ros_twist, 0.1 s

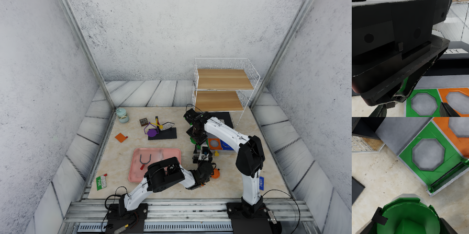R 354 -62 130, 22 2 -98, -73 -66 -17, 64. L 306 -94 112, 100 -4 -1, -4 -100 -2, 58. Camera -135 56 890, 66 0 -75, -1 -100 0

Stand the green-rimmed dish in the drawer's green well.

right_twist: {linear: {x: 0.008, y: 0.006, z: 0.000}, angular: {x: 0.04, y: 0.00, z: 0.01}}
right_gripper: {position: 0.053}
left_twist: {linear: {x: 0.000, y: 0.000, z: 0.000}, angular: {x: 0.00, y: 0.00, z: 0.00}}
left_gripper: {position: 0.056}
